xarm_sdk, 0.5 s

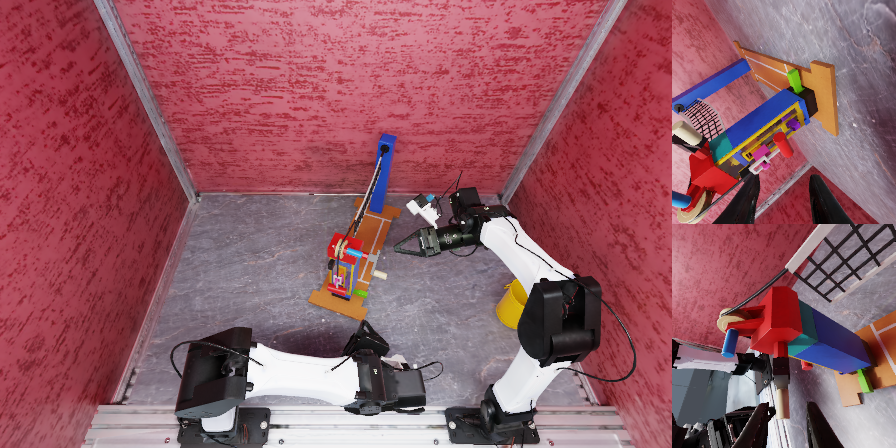R 335 -100 244, -4 94 -33, 55 -26 -79, 25. L 167 -4 150, 87 0 -49, -43 49 -76, 35. Camera -127 61 893, 64 -1 -77, 0 -100 1
right.set_servo_cartesian([335.5, -100.5, 244.4, -112.6, -30.9, 14.2])
right.set_gripper_position(236)
left.set_servo_cartesian([167.0, -4.0, 149.6, -122.8, 25.1, -105.2])
left.set_gripper_position(336)

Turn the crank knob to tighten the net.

right.set_servo_cartesian([335.0, -101.5, 250.0, -111.4, -31.5, 14.0])
left.set_servo_cartesian([166.8, -3.8, 149.6, -122.7, 25.1, -105.2])
left.set_gripper_position(341)
